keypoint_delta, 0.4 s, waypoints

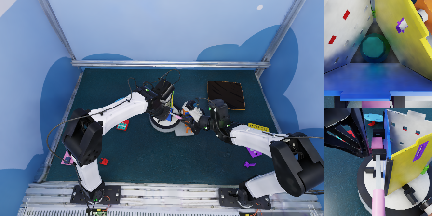R 95 716 430, -77 46 43, 50 3 87, 11. L -6 716 461, 17 92 35, 87 2 -49, 9. Camera 847, 0 82 57, 100 0 0

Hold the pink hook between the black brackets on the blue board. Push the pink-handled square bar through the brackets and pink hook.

R498499501506502509495501490 L501500499493500504509500495
